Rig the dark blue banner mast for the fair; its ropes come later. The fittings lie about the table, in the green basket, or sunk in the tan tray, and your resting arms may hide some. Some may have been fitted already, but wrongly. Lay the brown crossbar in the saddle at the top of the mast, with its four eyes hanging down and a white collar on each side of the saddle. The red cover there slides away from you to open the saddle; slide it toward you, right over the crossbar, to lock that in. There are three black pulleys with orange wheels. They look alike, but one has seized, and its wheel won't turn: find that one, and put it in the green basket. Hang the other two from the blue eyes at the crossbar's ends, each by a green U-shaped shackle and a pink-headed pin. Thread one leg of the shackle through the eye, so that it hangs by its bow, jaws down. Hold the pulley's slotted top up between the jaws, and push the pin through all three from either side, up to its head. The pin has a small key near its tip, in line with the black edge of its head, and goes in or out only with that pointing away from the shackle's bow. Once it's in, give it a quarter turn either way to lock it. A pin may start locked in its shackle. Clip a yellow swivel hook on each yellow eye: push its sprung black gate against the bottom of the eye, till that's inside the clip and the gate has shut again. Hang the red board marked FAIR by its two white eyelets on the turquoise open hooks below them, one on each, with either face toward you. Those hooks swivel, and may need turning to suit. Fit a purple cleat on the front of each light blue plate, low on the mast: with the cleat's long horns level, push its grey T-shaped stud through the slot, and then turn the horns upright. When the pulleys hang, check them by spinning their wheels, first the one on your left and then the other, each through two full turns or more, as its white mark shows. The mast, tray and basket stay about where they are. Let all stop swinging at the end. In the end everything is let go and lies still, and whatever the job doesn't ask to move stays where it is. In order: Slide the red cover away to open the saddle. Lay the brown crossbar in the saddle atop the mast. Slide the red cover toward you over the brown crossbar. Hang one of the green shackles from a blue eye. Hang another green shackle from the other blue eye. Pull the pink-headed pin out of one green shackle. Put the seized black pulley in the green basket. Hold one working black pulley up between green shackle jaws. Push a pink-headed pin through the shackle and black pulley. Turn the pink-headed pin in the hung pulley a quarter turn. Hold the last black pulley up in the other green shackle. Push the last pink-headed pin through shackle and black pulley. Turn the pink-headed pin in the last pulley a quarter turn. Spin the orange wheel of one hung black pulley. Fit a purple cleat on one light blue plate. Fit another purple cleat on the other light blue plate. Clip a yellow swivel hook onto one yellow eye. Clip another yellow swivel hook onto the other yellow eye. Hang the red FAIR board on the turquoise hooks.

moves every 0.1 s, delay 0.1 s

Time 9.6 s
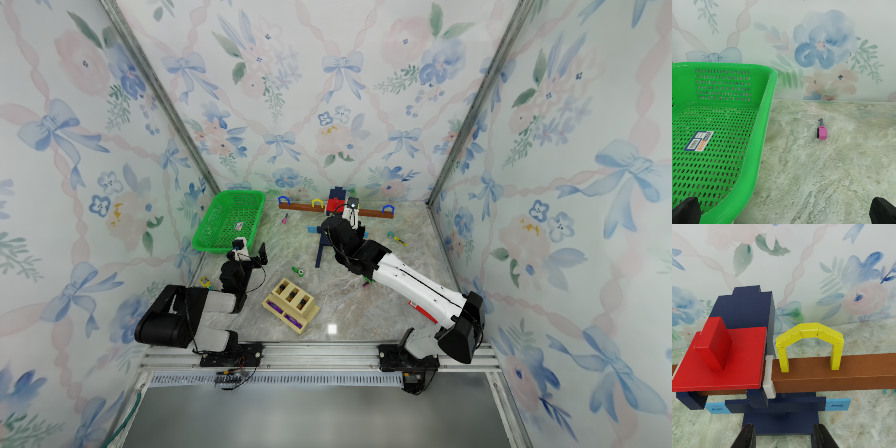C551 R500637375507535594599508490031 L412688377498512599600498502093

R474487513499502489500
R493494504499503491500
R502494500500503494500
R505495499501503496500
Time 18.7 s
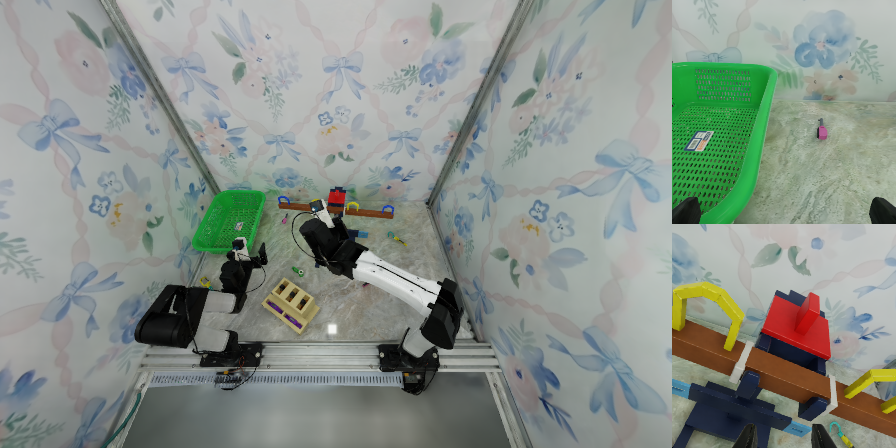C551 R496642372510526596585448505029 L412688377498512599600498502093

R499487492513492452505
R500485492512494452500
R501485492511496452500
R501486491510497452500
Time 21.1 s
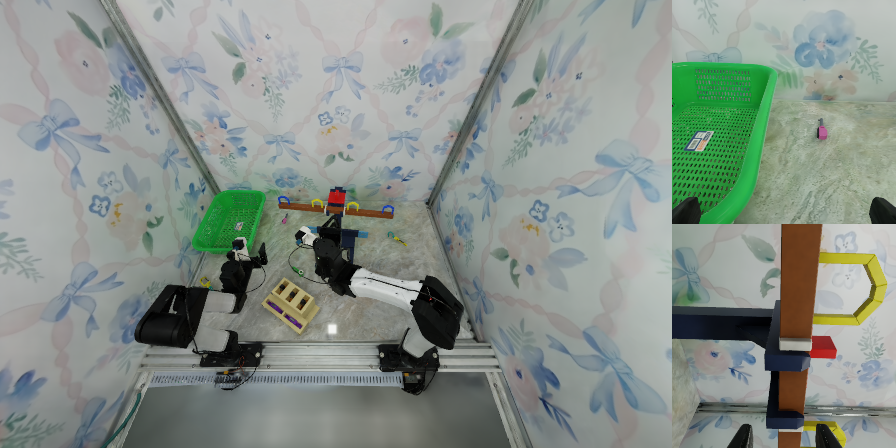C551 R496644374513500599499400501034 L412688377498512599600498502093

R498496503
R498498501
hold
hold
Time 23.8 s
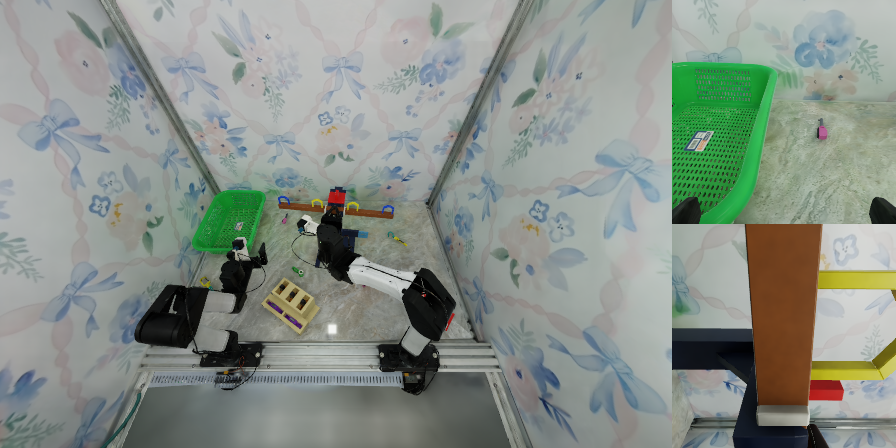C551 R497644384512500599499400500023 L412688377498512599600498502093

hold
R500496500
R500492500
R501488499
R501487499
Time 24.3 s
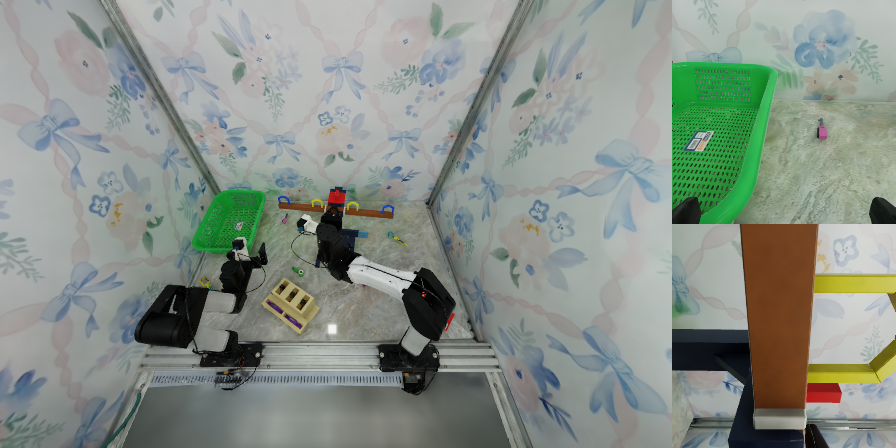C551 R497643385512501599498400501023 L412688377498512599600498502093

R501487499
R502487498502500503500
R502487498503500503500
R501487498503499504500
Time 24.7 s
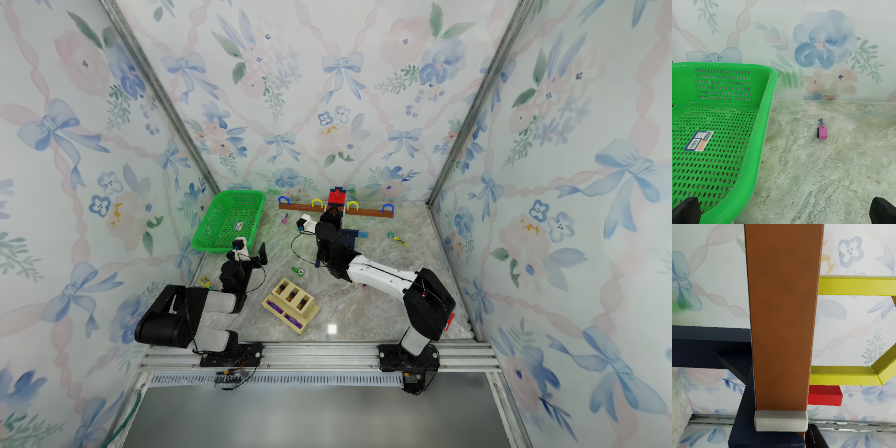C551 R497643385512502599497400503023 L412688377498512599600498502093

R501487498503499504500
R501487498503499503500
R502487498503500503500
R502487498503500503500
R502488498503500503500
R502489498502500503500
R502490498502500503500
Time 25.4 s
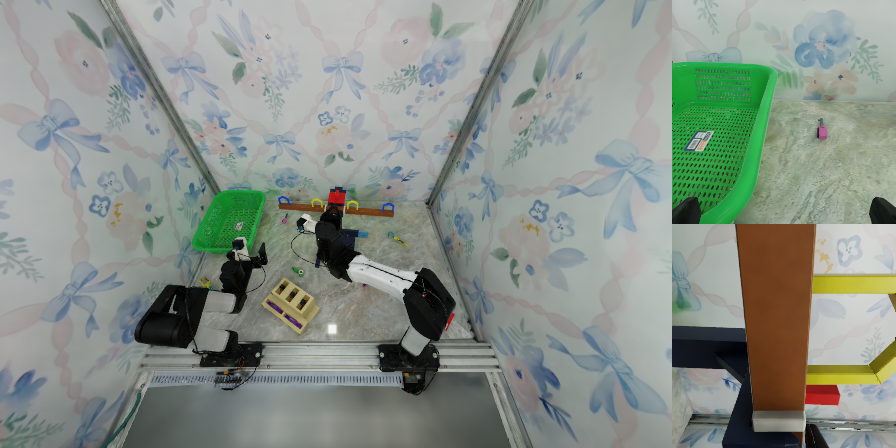C551 R497642385513502599497400502023 L412688377498512599600498502093

R502491498502500502500
R501494498
R500499499
hold
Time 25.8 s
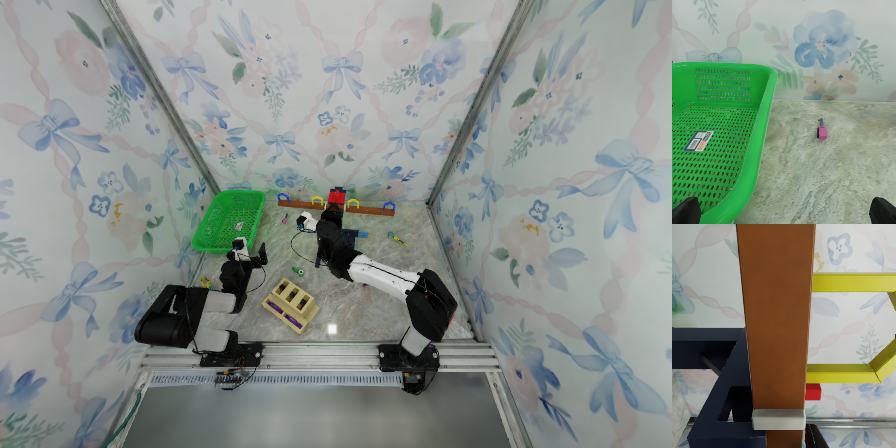C551 R497639384512500599500400500023 L412688377498512599600498502093

R500502500
R500503500
R500503500
R500503500
R500502500
R500502500
R500503500
R500503500
R500502500
R500502500
R500502500499500500485
R500503500499500500485
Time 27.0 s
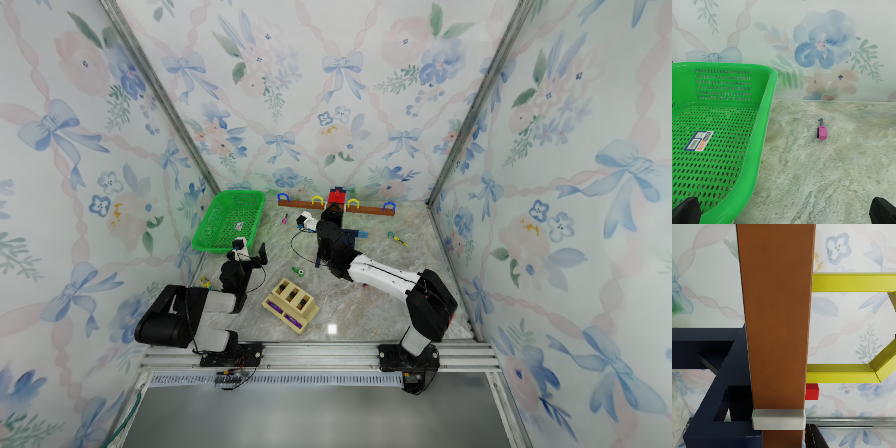C551 R497639384512500599500400500018 L412688377498512599600498502093

R500502500500500500491
R500502500500500500491
R500502500500500500491
R500502500
R500502500
R500502500
R500502500
hold
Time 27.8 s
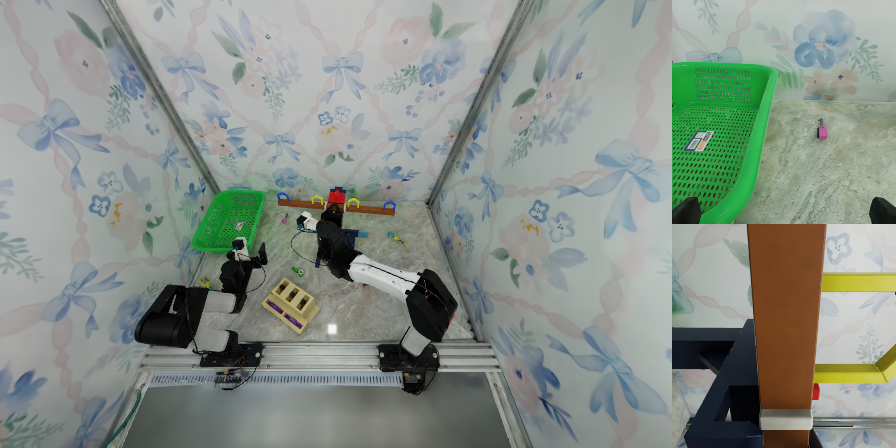C551 R497640384512500599499400500018 L412688377498512599600498502093

hold
hold
hold
R500497501
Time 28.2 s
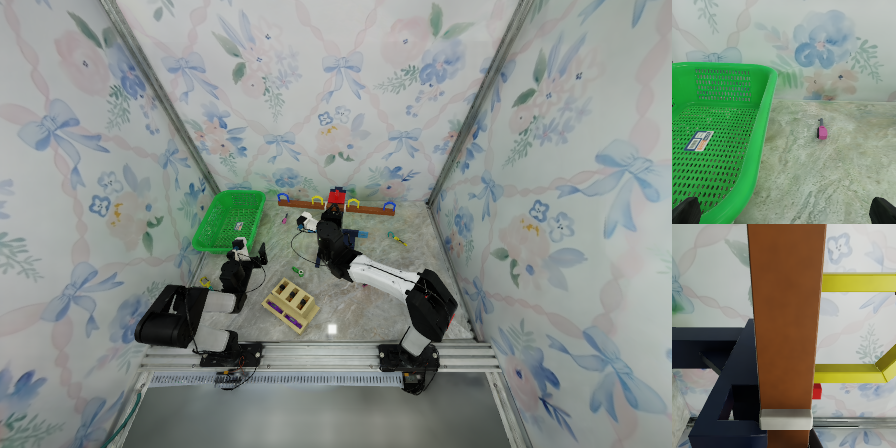C551 R497640384512500599500400500018 L412688377498512599600498502093

R500495500
R500493500
R500490500
R500487500
R500485500
R500482500
R500480500
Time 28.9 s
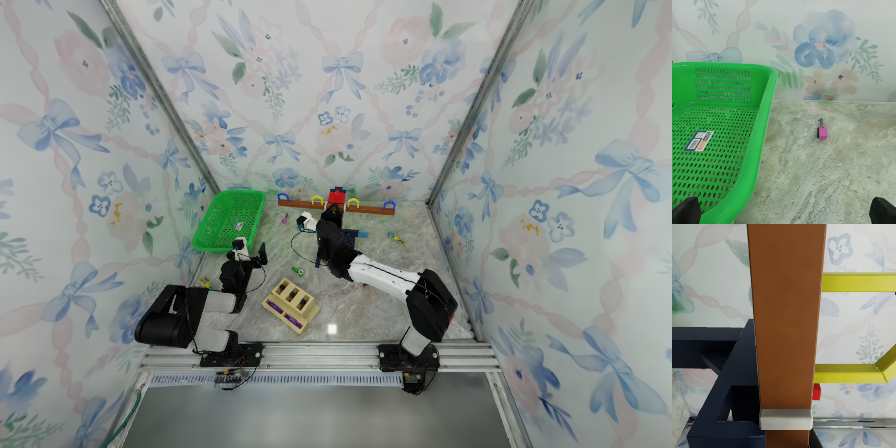C551 R497639385512500599499400500018 L412688377498512599600498502093

R501480500
R501480499
R501480499
R501480499
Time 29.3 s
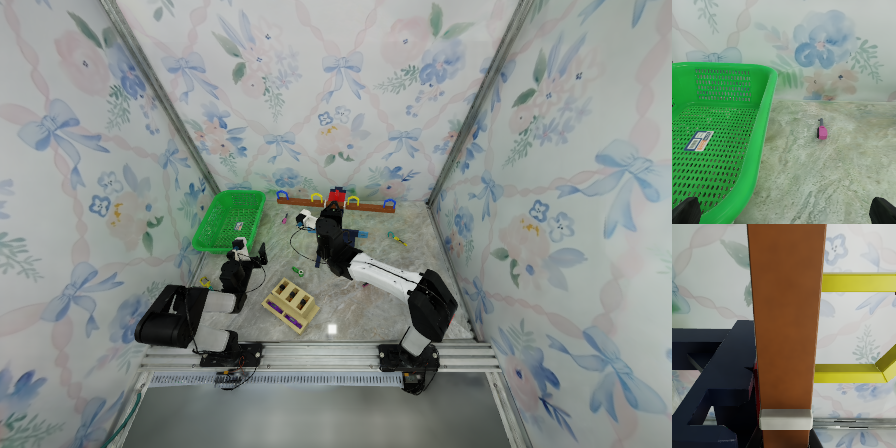C551 R497636385512500599499400500018 L412688377498512599600498502093

R502480499
R502480499
R502480499
R501483499
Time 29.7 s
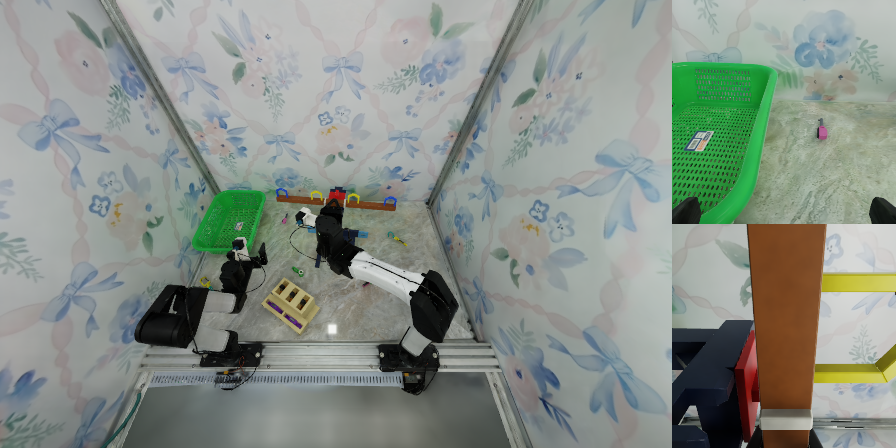C551 R497633385512500599499400500018 L412688377498512599600498502093

R501486499
R501488499
R501489499
R501488499
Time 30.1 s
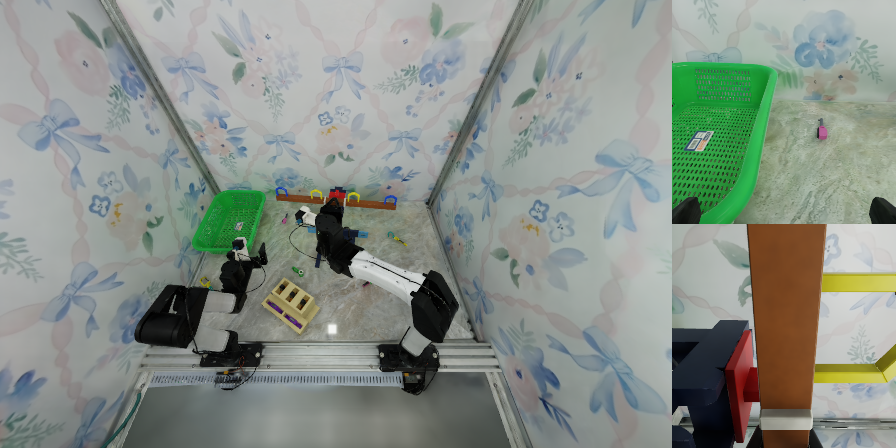C551 R497632385512500599499400501018 L412688377498512599600498502093

R502489499
R502493499
R501497499
hold
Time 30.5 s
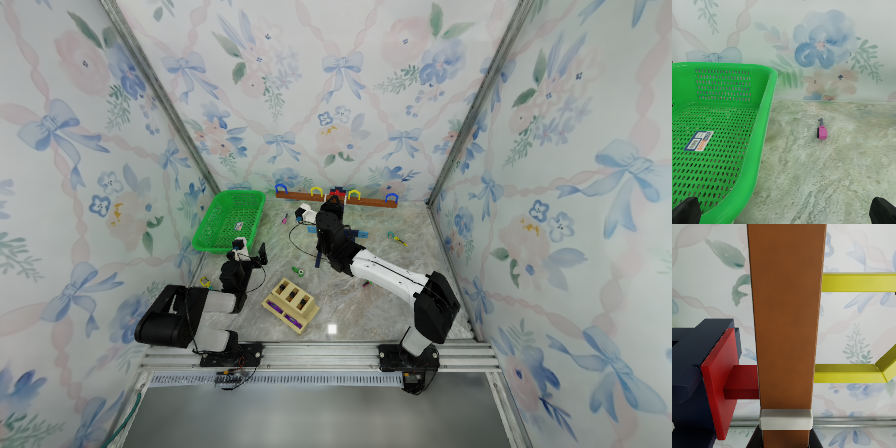C551 R498630384512500599500400500018 L412688377498512599600498502093

R499502501
R499502501
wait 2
R496499485500500504490
R494498469500499508490
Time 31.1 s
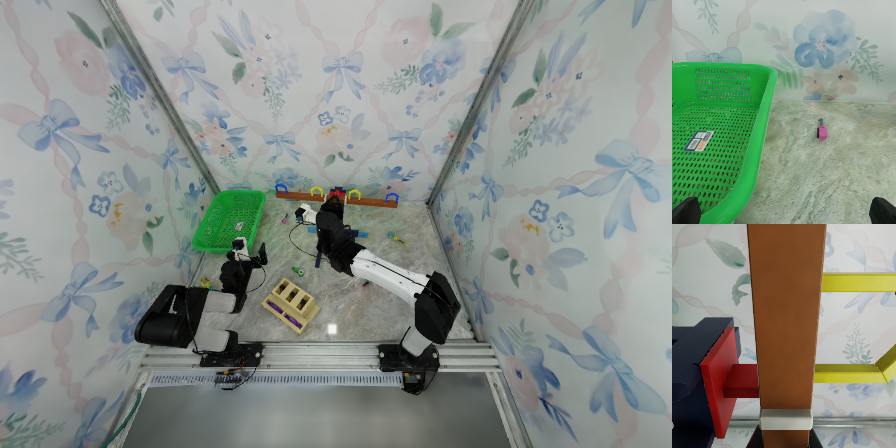C551 R497630383512500599501400500018 L412688377498512599600498503093

R495497460501500516490
R498499457502500523490
R503504465502503530490
R505511473501504535490
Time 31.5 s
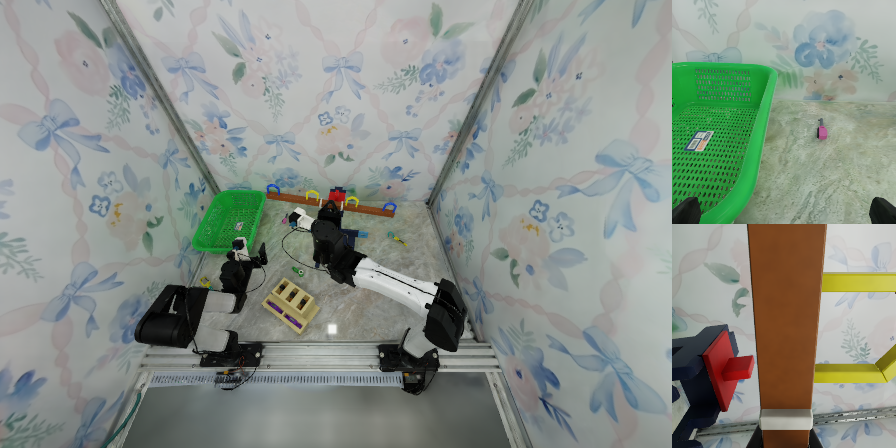C551 R495625371509498600521402497018 L412688377498512599600498503093

R503514481502503538490
R503514485502502539490
R503513489502502540490
R503509490503502542490
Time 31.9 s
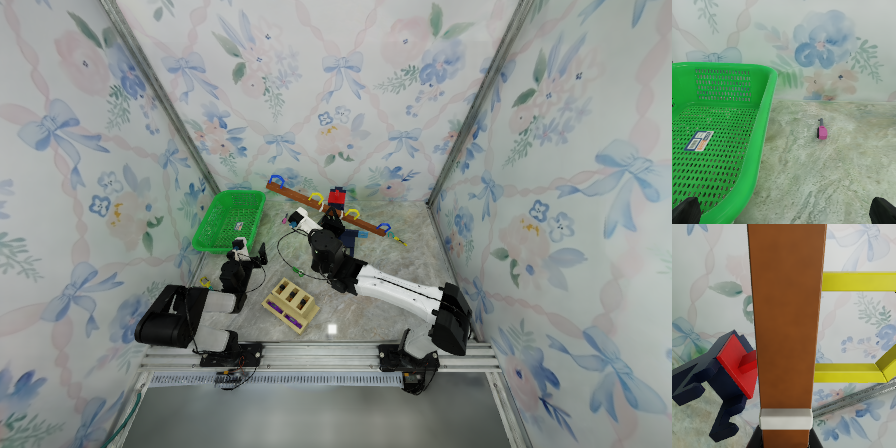C551 R494626366510499599559420493018 L412688377498512599600498503093

R502509491503501543490
R502509492503501543490
R502511494503501543490
R502511495503501543490
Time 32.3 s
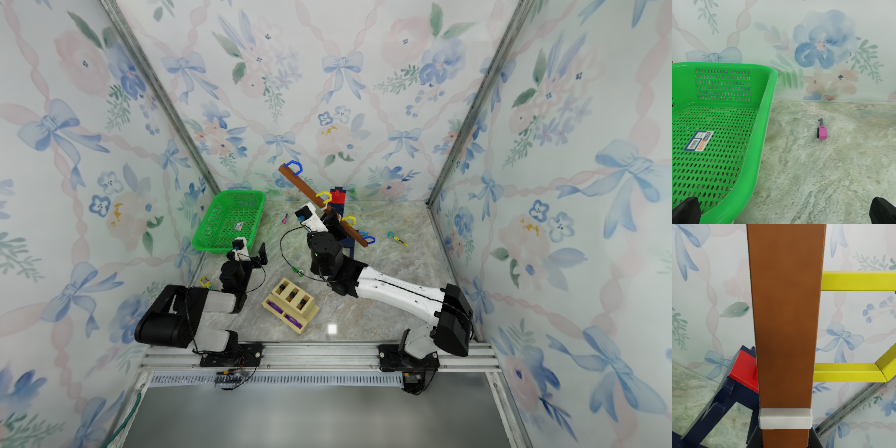C551 R495625365511499599585448490018 L412688377498512599600498503093

R501512496503501543490
R501512496503500543490
R502511497503501543490
R503512499503501543490
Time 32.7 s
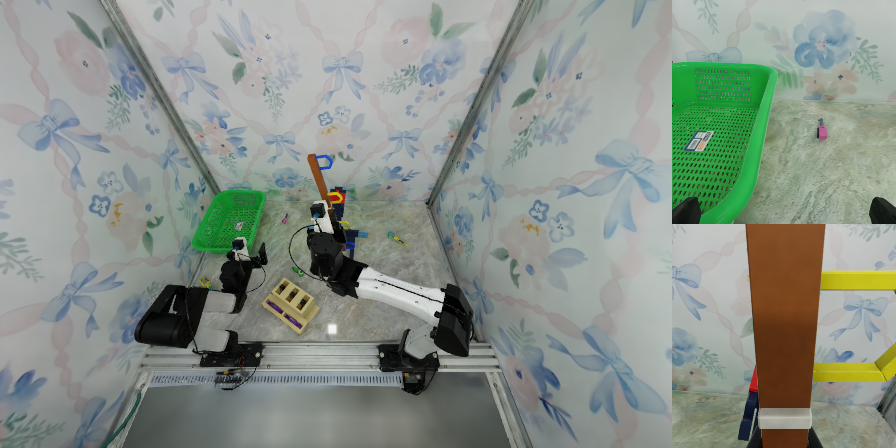C551 R495625364511499599599490489018 L412688377498512599600498503093

R502511499503501543490
R502511500504501543490
R502511500504501543490
R502510501504501543490
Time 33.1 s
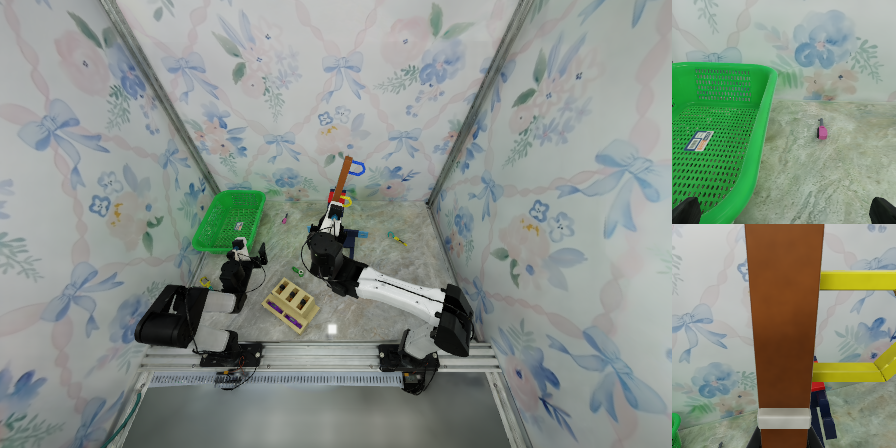C551 R495625364512499599594533489018 L412688377498512599600498503093

R502510503504501544490
R502510504504500544490
R501509505504500544490
R501509506504500544490
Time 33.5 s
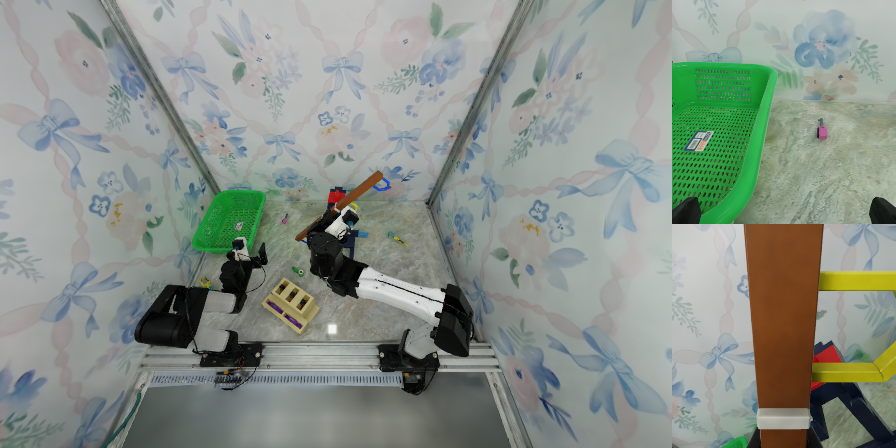C551 R495625364512499599571570492018 L412688377498512599600498503093

R502509509504500543490
R501508510504500542490
R500508515504499540490
R499508519503499539490
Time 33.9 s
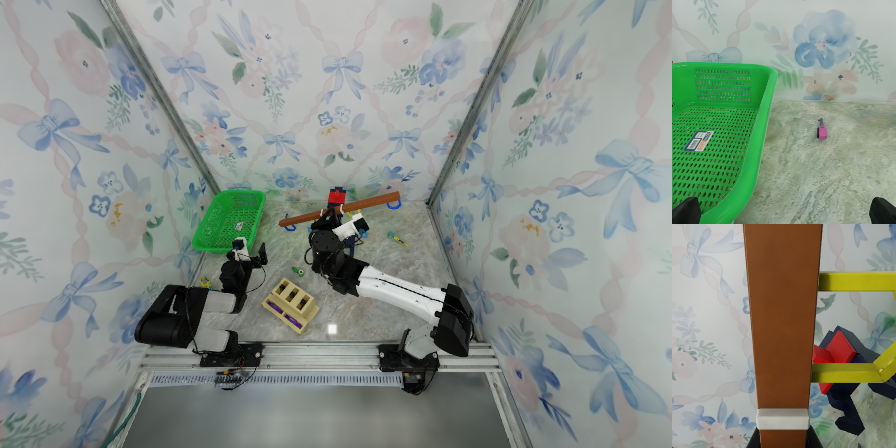C551 R497625367513499599529596497018 L412688377498512599600498503093

R498509528502498533490
R496512535501498527490
R494518539499497515490
R492522539497497506490
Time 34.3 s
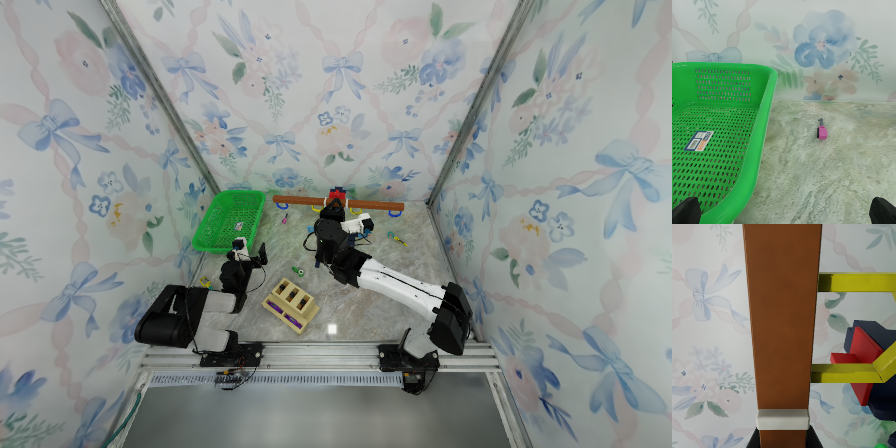C551 R500622375515498599500600502018 L412688377498512599600498503093

R491522532497496500490
R491520526497496498490
R492518516497497497490
R492515511497498497490
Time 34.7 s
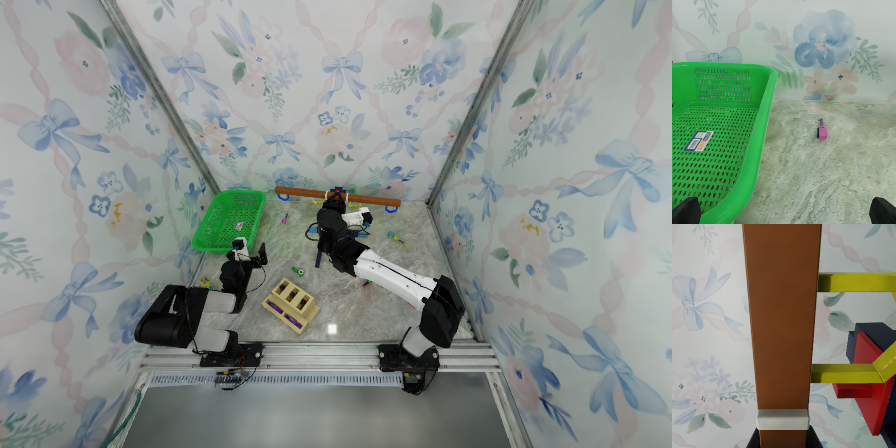C551 R499625383513499599497600501018 L412688377498512599600498503093

R493513507497498497490
R493514507497499496490
R494520507497499495490
R494526506497500495490
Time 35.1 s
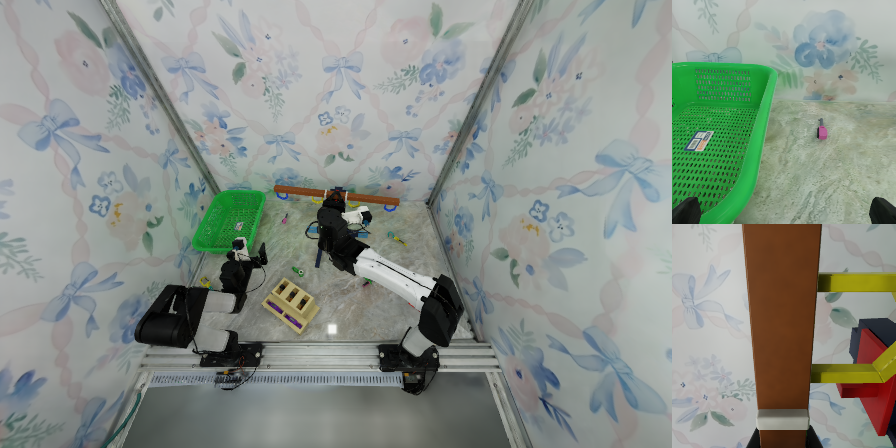C551 R499625383512499599496600502018 L412688377498512599600498503093

R495529506497500496490
R496532504498500496490
R497533504498500496490
R497533504498500496490
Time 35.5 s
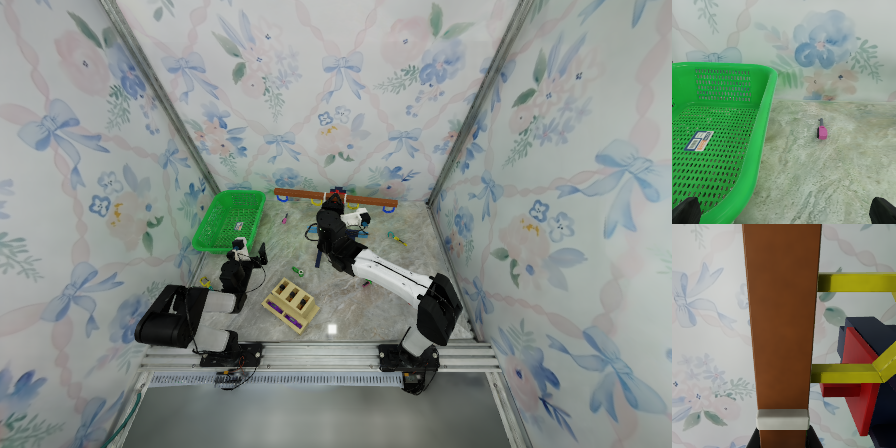C551 R498630384512500599497600501018 L412688377498512599600498503093

R497528504498500497490
R498525504498500497490
R498520503498500497490
R499519503498500497490
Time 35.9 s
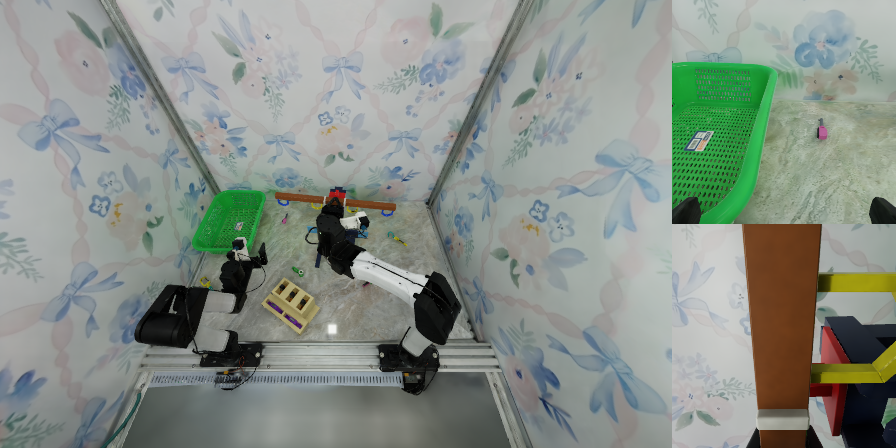C551 R498633384512500599497600501018 L412688377498512599600498503093

R499518503498500497490
R498518503498500497490
R498518503498500496490
R498518503498500496490
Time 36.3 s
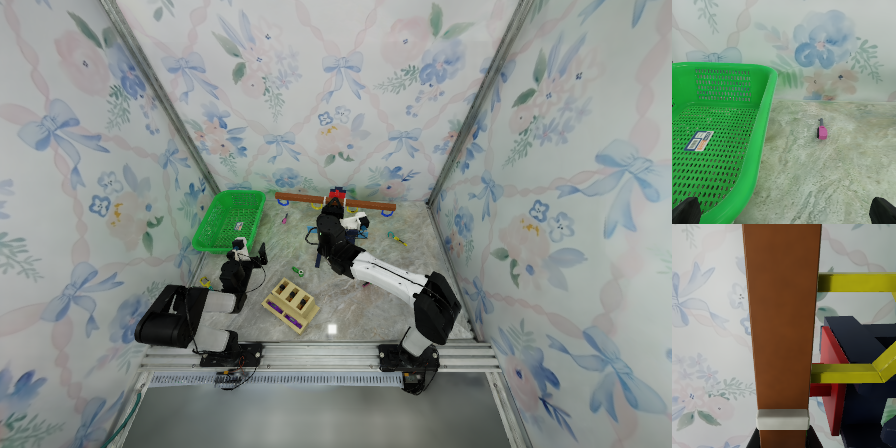C551 R498633384512499599497600501018 L412688377498512599600498503093

R499516503498500496490
R499510502498500497490
R500503501
hold
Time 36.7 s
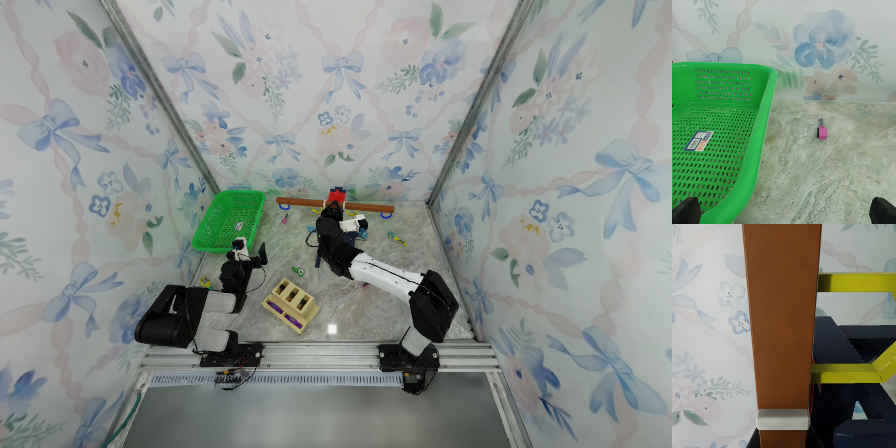C551 R498637385512501599500600499018 L412688377498512599600498503093

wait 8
R502502500
R504506501500502501490
R504506501
R502506500
R501505500
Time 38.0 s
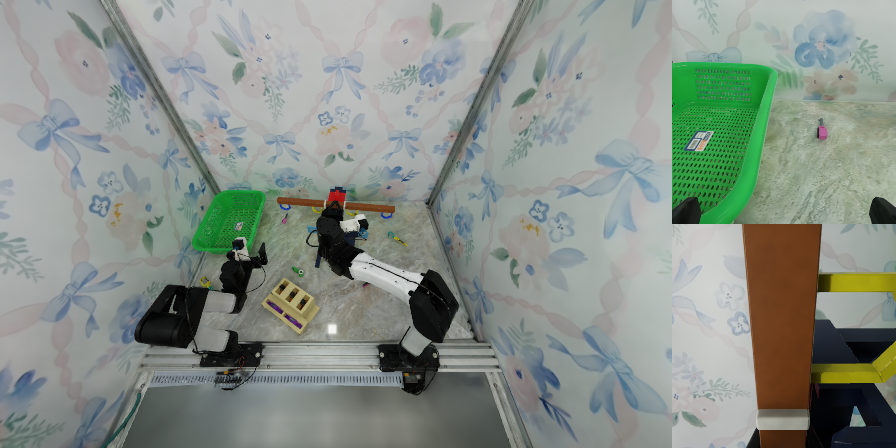C551 R498638385512501599500600498018 L412688377498512599600498503093

R500504500
R500504500
R500505500
R500504500
R500504500
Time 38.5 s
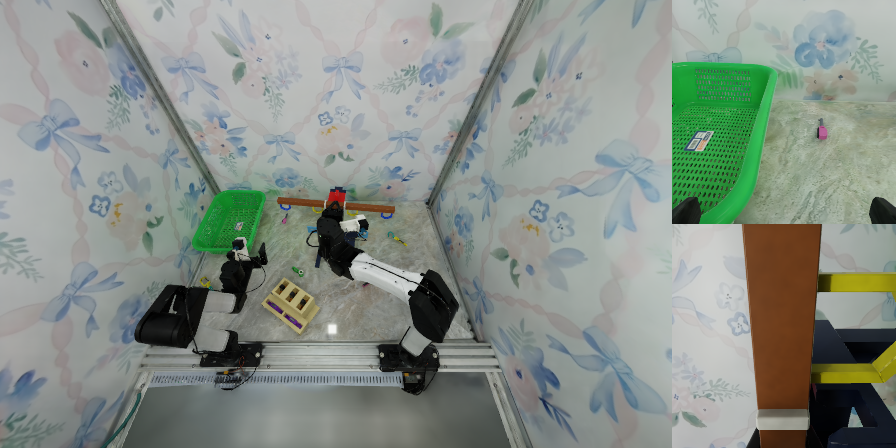C551 R498639385512501599500600499018 L412688377498512599600498503093

R500502500
hold
hold
hold
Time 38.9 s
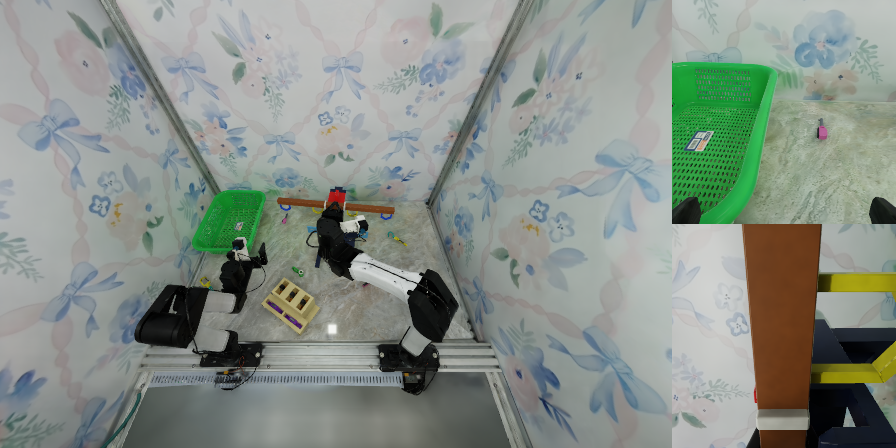C551 R498639385513501599499600499018 L412688377498512599600498503093

R499505499
R498510498
R498509498
R499507499
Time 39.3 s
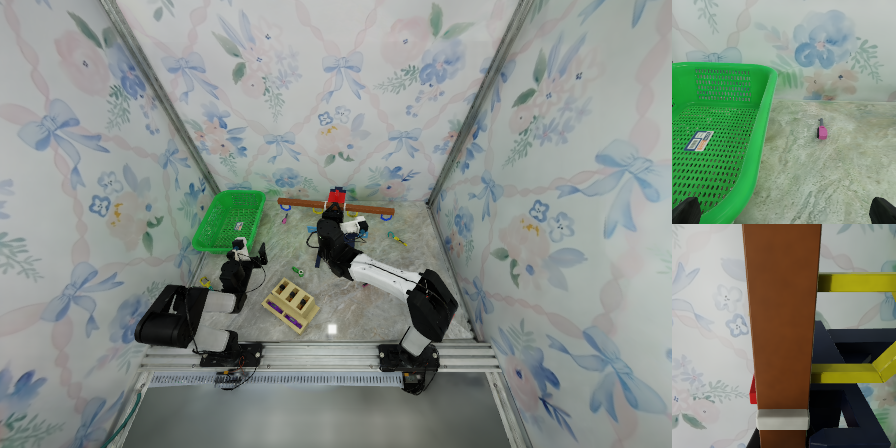C551 R498641385513501599499600499018 L412688377498512599600498503093

R500502499
R499502499
R499502499
R499502500
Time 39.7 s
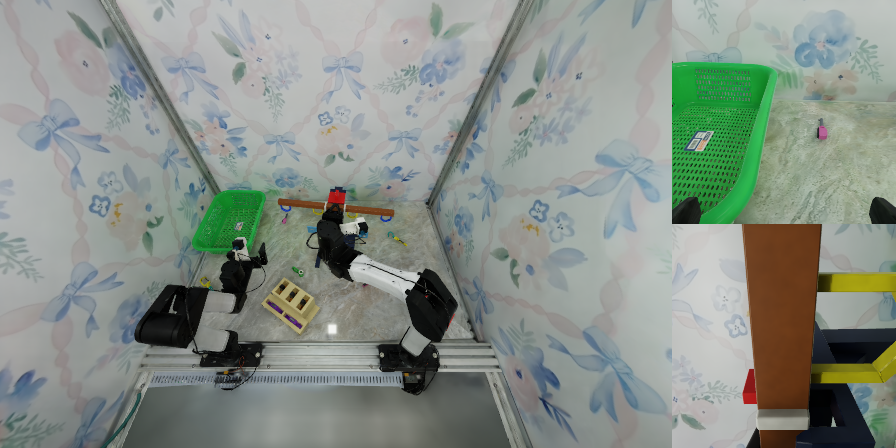C551 R498641385513501599499600499018 L412688377498512599600498503093

R500502500
hold
R500502500
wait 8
R499501500499499499514
R499502500499499499508
R499501500499499499505
hold
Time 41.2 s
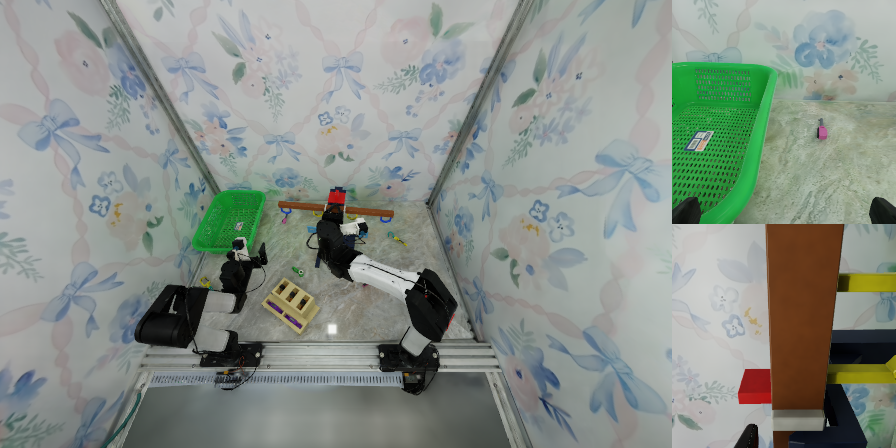C551 R498643385513502599501600497026 L412688377498512599600498503093

R500495499
R500495499
R500494499
R499497499
R499500499
R499501500
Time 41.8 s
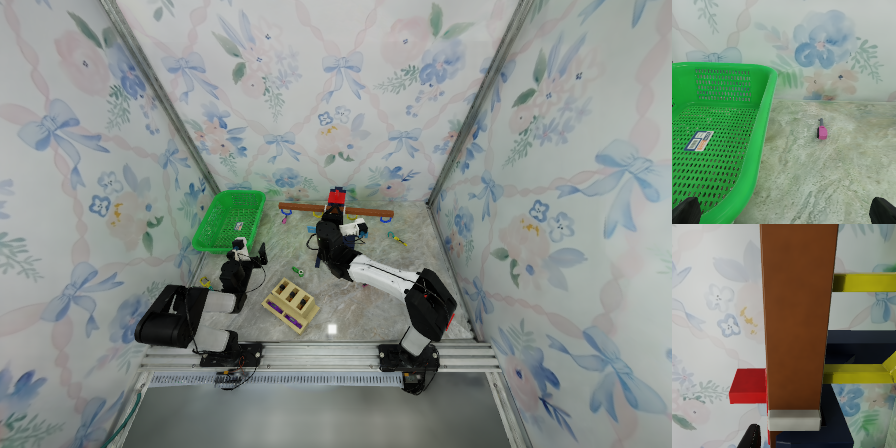C551 R498643385513503599501600497026 L412688377498512599600498503093

R499504500
R499505500
R498506500
R498505500
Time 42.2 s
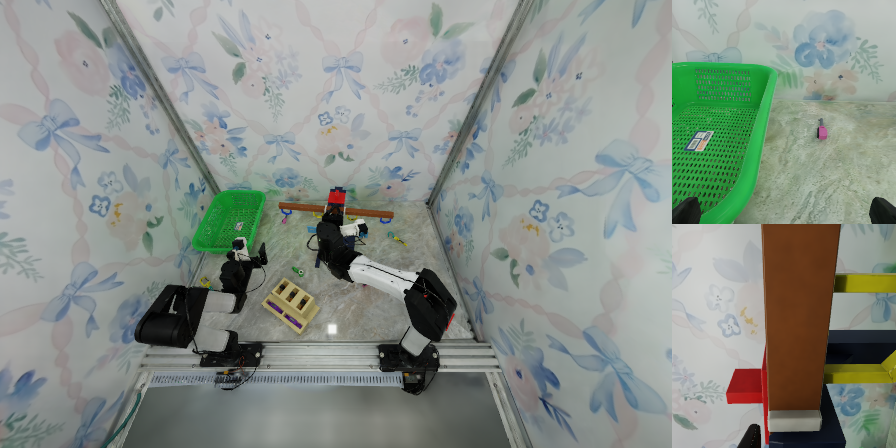C551 R498643385513502599500600498025 L412688377498512599600498503093

R498505500
R499505501
R499505501
R499505501
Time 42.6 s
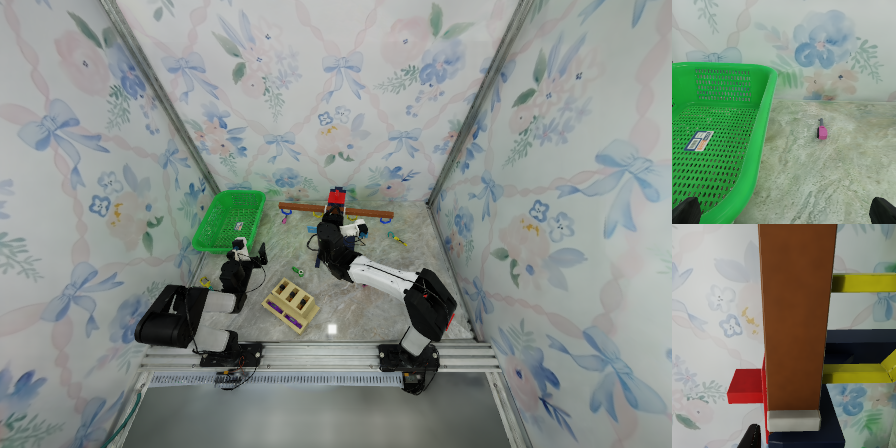C551 R498643385513501599499600499025 L412688377498512599600498503093

R498505500
R498505500
R499505501
R499505501
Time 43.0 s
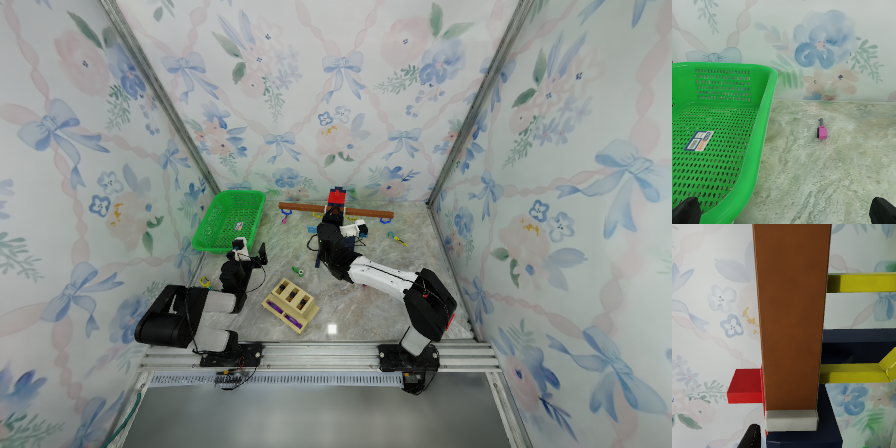C551 R498644384513501599499600499025 L412688377498512599600498503093

R499504501
R499503500
hold
hold
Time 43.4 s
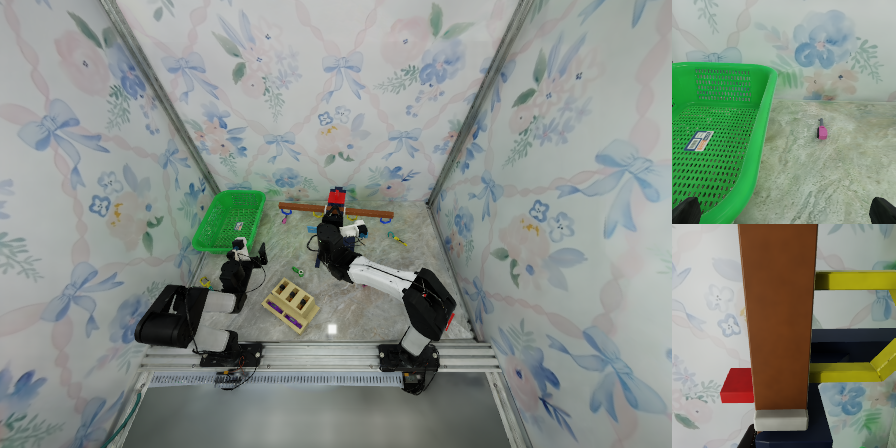C551 R498644385513501599499600499025 L412688377498512599600498503093

hold
R499501488500500500507
R498501476500500499507
R498490467498499492500
R499478461495499483500
R504463462492499469500
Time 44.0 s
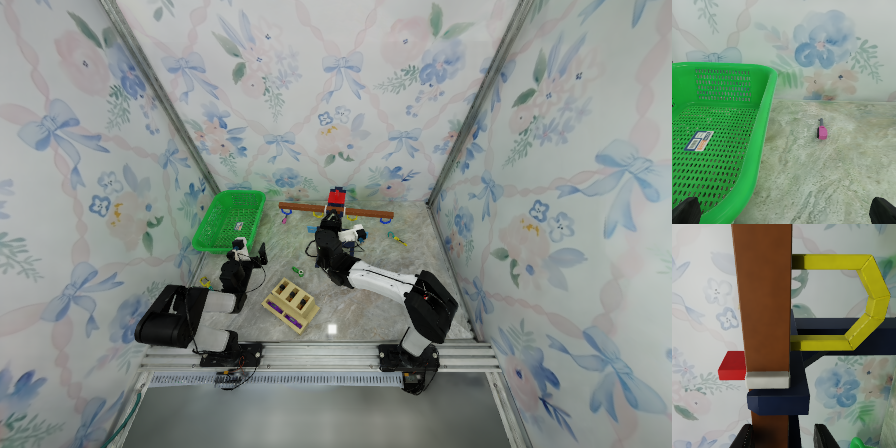C551 R495644376509504600508600495032 L412688377498512599600498503093

R510449465490500459500
R512440469490500452500
R513440469489499447500
R514463483488499442500
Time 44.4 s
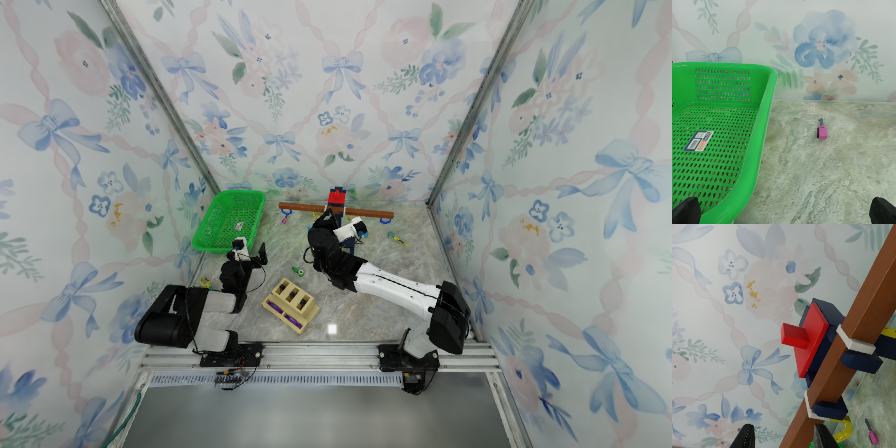C551 R494626367508508599546588489032 L412688377498512599600498503093

R515484498487498439500
R514508520486497439500
R509520535485495440500
R505527546485493442500
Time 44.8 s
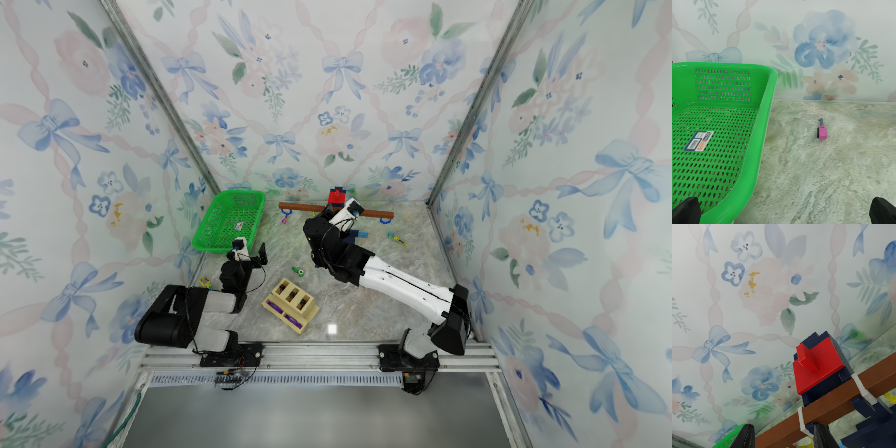C551 R498628374512516598585549481032 L412688377498512599600498503093

R500527546485490445500
R498516535488489457500
R498504525492490468500
R498493512496493482500
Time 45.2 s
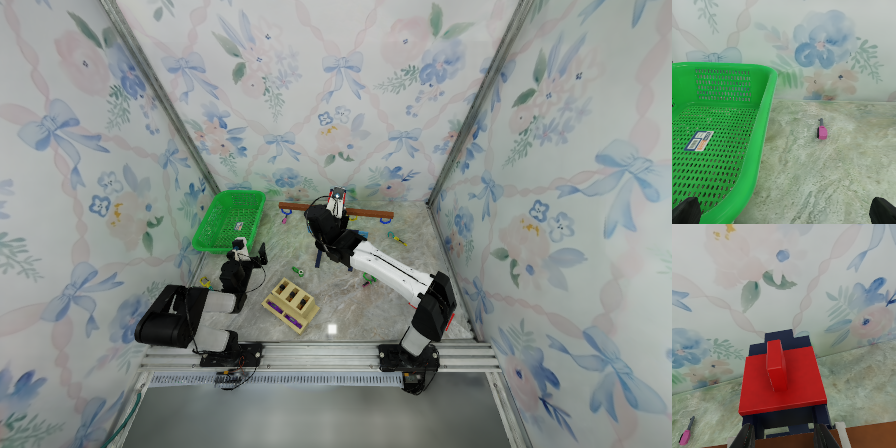C551 R498638385513525596599506485032 L412688377498512599600498503093

R499488505499495491500
R500487501501498496500
R501488501
R502488501
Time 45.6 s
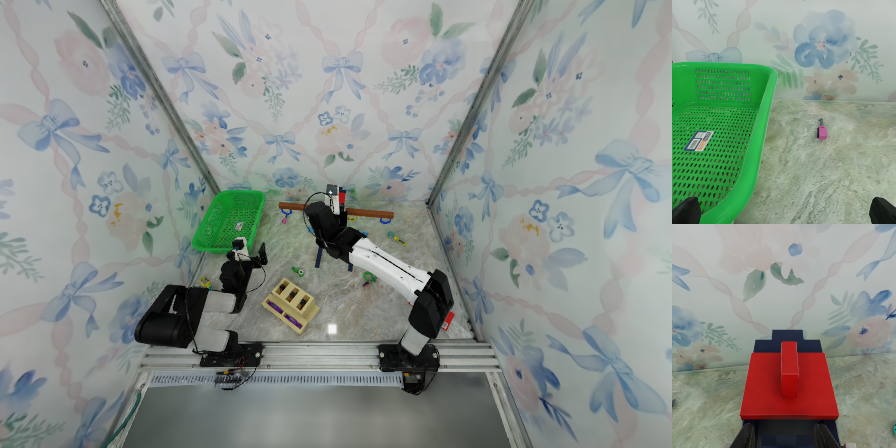C551 R497638386512526596599499488032 L412688377498512599600498503093

R502488501
R502489501
R502492501
R502496501
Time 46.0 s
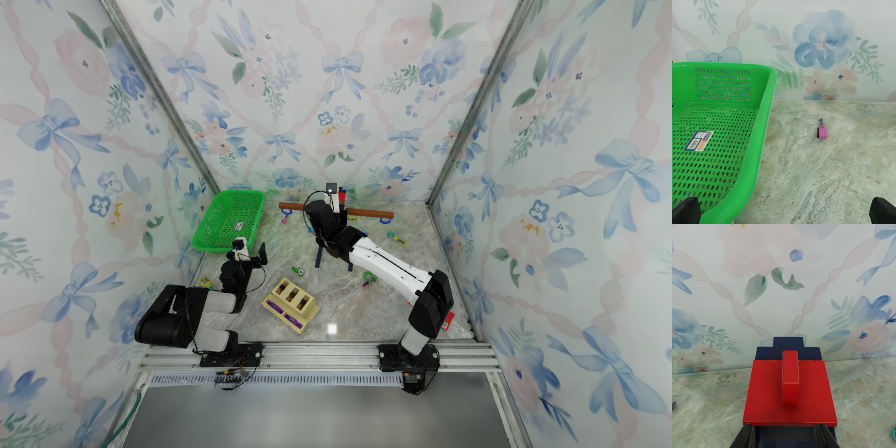C551 R497635386511524596599500488032 L412688377498512599600498503093

R502498500
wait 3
R502500509
R503501519
R504502527
R501505531
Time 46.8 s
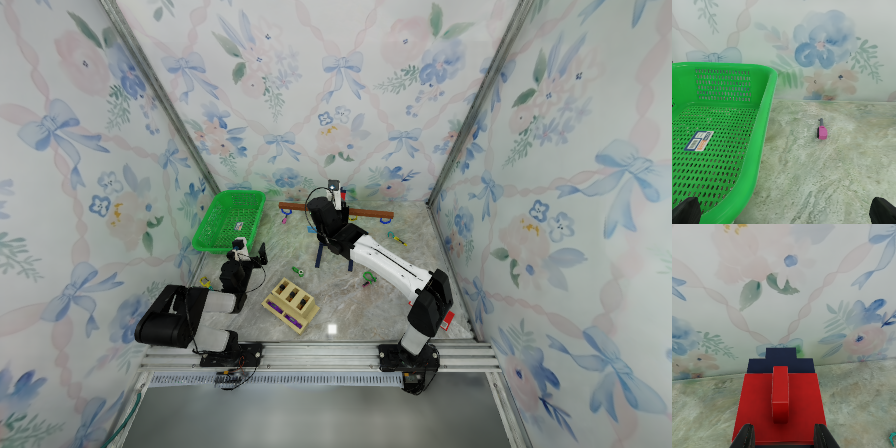C551 R500635391515524596599499485032 L412688377498512599600498503093

R497505526
R494503520501497501500
R493500512501497502500
R493498506502497502500
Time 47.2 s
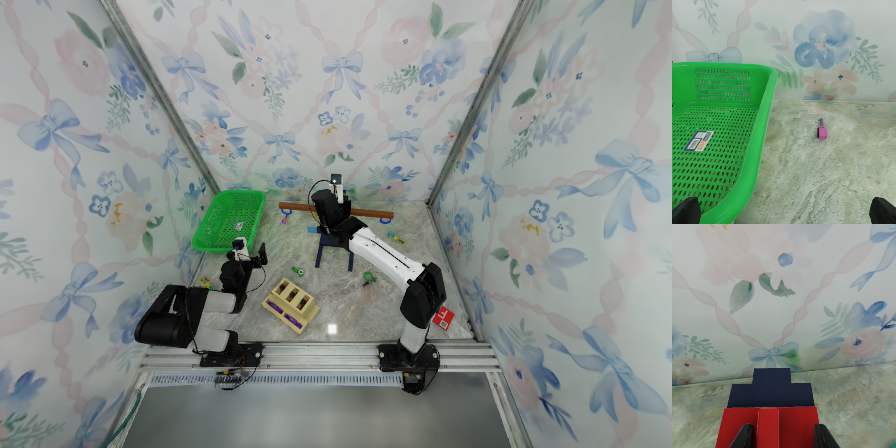C551 R501637397515525596599498485032 L412688377498512599600498503093

R494498503501497502500
R494499503501498502500
R495500502
R496500502
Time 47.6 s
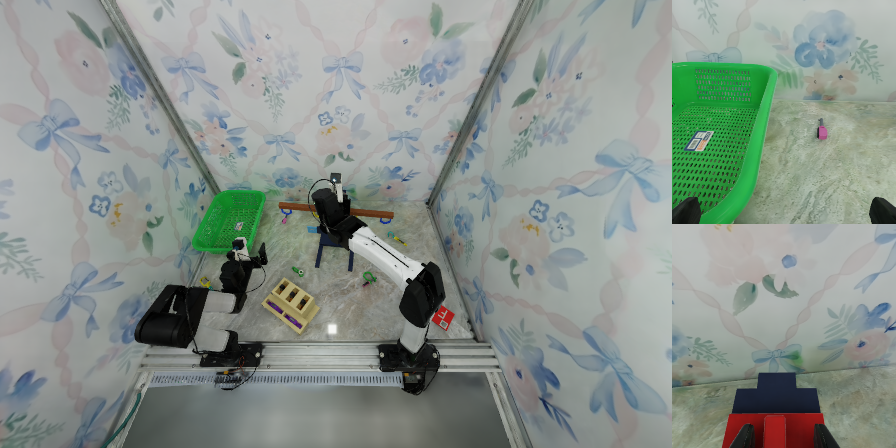C551 R501636397514525596599499486032 L412688377498512599600498503093

R496500502501498501475
R497501502501499501475
R498502501500499500488
R500502501
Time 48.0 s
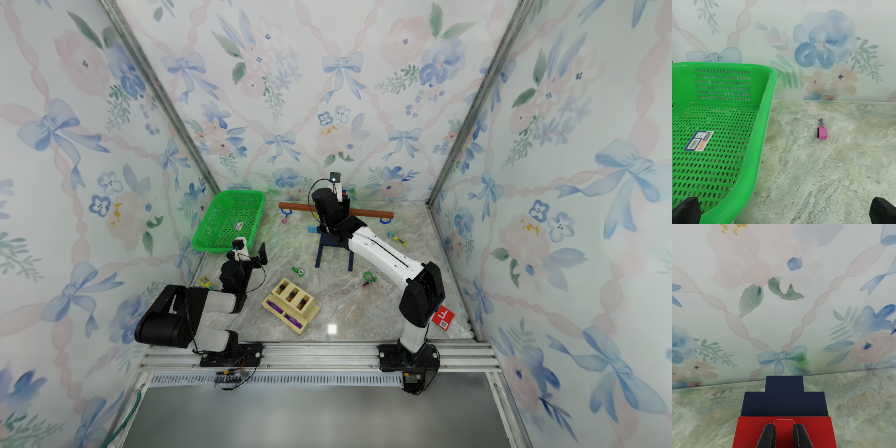C551 R500636397512524596599500488010 L412688377498512599600498503093

R500502501
hold
R498502492
R495502483
R495503475
R497503469
R497503468
